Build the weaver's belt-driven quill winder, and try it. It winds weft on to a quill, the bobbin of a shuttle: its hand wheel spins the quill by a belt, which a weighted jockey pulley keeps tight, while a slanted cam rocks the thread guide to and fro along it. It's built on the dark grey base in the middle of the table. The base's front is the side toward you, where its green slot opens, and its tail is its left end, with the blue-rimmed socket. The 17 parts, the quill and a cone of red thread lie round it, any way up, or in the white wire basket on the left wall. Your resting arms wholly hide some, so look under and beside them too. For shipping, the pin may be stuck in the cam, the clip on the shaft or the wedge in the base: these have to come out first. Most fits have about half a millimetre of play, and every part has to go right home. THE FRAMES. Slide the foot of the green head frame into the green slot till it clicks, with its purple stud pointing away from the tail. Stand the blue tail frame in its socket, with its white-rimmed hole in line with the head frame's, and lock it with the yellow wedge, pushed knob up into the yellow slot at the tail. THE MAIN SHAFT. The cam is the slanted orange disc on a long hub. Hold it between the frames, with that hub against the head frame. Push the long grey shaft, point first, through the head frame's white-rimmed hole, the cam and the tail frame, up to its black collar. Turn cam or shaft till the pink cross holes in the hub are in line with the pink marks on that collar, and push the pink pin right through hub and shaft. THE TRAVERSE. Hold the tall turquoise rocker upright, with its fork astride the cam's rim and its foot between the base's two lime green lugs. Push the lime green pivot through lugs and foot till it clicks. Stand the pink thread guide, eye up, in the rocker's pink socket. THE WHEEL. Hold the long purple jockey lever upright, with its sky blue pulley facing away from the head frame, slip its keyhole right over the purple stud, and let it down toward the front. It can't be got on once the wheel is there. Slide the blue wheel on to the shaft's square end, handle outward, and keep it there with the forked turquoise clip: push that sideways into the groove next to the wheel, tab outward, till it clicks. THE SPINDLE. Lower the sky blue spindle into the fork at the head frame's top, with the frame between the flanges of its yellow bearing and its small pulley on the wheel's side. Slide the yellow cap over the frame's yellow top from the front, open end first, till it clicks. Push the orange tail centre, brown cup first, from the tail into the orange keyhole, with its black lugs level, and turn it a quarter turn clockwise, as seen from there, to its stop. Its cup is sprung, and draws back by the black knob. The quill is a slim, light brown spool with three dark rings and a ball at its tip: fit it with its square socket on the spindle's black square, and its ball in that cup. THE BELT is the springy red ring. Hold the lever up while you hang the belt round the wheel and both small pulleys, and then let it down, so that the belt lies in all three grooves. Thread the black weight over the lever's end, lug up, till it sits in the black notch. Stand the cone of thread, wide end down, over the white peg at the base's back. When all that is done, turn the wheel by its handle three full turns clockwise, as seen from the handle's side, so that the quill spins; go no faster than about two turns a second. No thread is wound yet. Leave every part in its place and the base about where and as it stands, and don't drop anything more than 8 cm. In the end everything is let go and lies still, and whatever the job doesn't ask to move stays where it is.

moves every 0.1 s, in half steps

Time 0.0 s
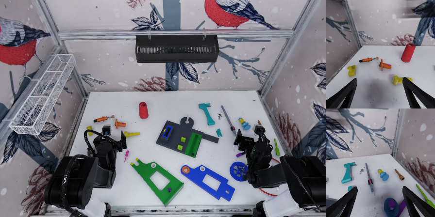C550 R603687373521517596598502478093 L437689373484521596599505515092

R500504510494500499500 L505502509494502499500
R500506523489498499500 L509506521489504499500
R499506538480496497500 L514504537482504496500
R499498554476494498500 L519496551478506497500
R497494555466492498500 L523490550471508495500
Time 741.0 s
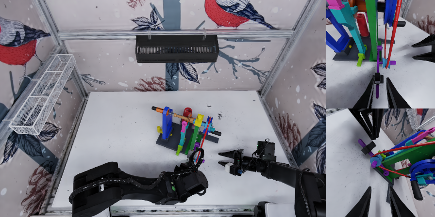C550 R564692346414534538503429570037 L529692334530554579594499465025

R594420589501530527500 L453454521497500510500
R569442580498524527500 L449446542496506511500
R547460575498520524500 L451442555491514512500
R511474560501510522500 L461434555487534510500
R490478553505506516500 L472426549486550508500
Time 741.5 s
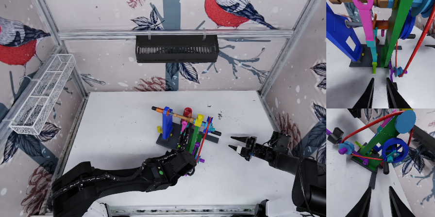C550 R576684361418524552523430568037 L519681345529557577593501464025

R475480539508502514500 L478422534491566505500
R468488527506500511500 L486420521496576501500
R473496524503502508500 L494426499502580499500
R475500527502506503500 L500426487505578496500
R486502521501506502500 L507436477508568494500
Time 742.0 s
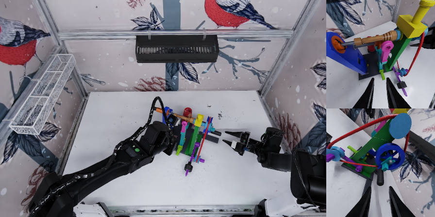C550 R569682366415517551525429565037 L511668355551557564578500437025

R495506514498508501500 L509440473510558493500
R505506509498508501500 L514458469508542494500
R505510506497506500500 L515468471505530494500
R504512505496504501500 L515474476504520495500
R504512505496504501500 L511476481501514494500
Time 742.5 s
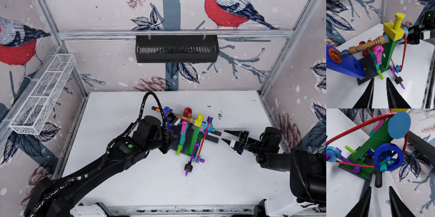C550 R569681367416516552526428565037 L511664353562555556566501425025

R502510503 L506476485501512494500
R501506502 L507474487502510493500
L505476491504508495500
L504482495502504496500
L502492499
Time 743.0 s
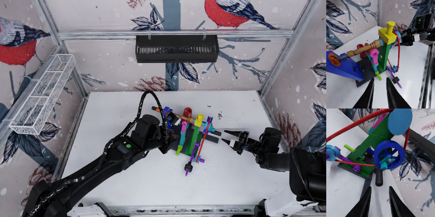C550 R569682367417517553527429565037 L512661351566553553562500422025

hold
L498504501
L498504501
L498504501
L498504501
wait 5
R491502505
R482504509
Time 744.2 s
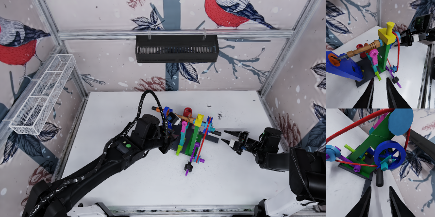C550 R568683367417517552527429565037 L512661351566553553562500422025

R477504513
R479500516
R486498518
R491496517504506499500
R493494518504506499500
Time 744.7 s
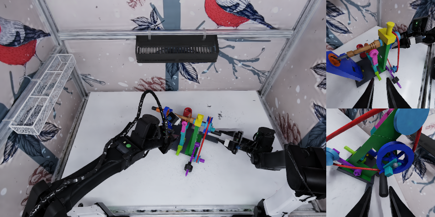C550 R564684369416517552526430566037 L512661351566553553562500422025

R492494519504504499500
R491496517
R492496519
R498490517
R499488516
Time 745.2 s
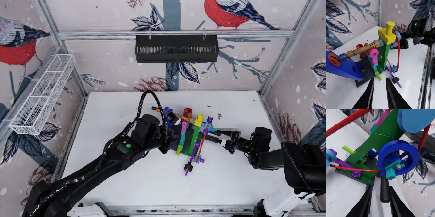C550 R562686370416518552527431567037 L512661351566553553562500422025

R501486514
R503486513
R503486513504502499479
R503486513504502499479
R503490510503502500488
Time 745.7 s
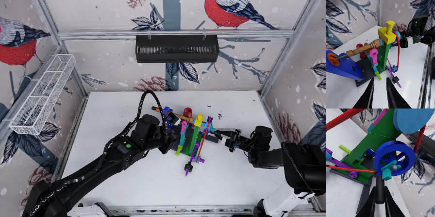C550 R562684371417517553527429565018 L512661351566554553562500422025

hold
hold
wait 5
R495498486
R488498471
R483492458
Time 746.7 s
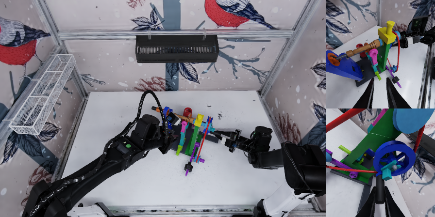C550 R562684370417517554528430565018 L512661351566554553562500422025

R479484446
R480476447
R482470453
R485466464
R488462469
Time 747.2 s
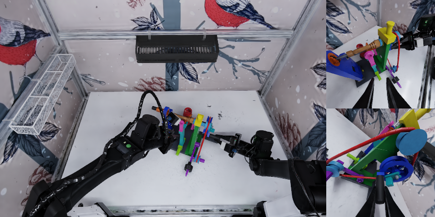C550 R559680363417518553528430566018 L512661351566553553562500422025

R490456477
R493448480
R499444496
R505438506
R511442521
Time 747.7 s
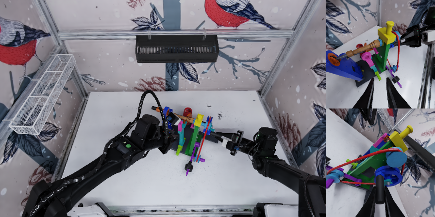C550 R558671361417518553527430566018 L512661351566553553562500422025

R517442532
R521448544
R525462552
R522488551
R522502549
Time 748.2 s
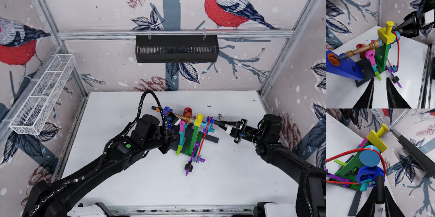C550 R562663371417517553528430566018 L512661351566553553562500422025

R522514549
R520524545
R518536539505500496500
R516544533508500497500
R511554521508500497500
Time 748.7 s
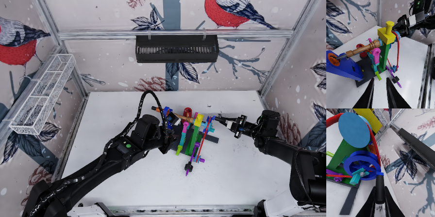C550 R566669379417518553529432567018 L512661351566553553562500422025

R508560514508500497500
R499560496510498497500
R494564482509500495500
R487558467508500497500
R483550458508500497500
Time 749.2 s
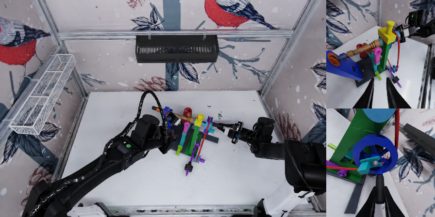C550 R565680378417517553528431566018 L512661351566553553562500422025

R483532465506500498500
R484522462
R486512465
R482512461
R482510461
